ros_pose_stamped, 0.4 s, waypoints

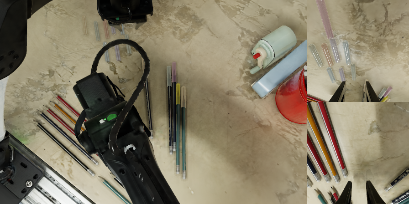R 184 118 30, 3 6 -100, 97 -25 1, 24. L 388 262 58, -8 -6 -99, 70 -71 -2, 29. Camera 150 14 756, 19 14 -97, 61 -79 0
right_pose: {position: {x: 0.1837, y: 0.1185, z: 0.0300}, orientation: {x: -0.790, y: -0.612, z: -0.031, w: 0.016}}
right_gripper: {position: 0.0244}
left_pose: {position: {x: 0.3875, y: 0.2617, z: 0.0578}, orientation: {x: 0.924, y: 0.379, z: -0.049, w: 0.012}}
left_gripper: {position: 0.0295}

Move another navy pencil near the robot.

right_pose: {position: {x: 0.2261, y: 0.0782, z: 0.0419}, orientation: {x: -0.929, y: -0.368, z: -0.036, w: 0.027}}
right_gripper: {position: 0.0246}
left_pose: {position: {x: 0.3575, y: 0.1968, z: 0.0563}, orientation: {x: 0.932, y: 0.358, z: -0.046, w: 0.010}}
left_gripper: {position: 0.0299}
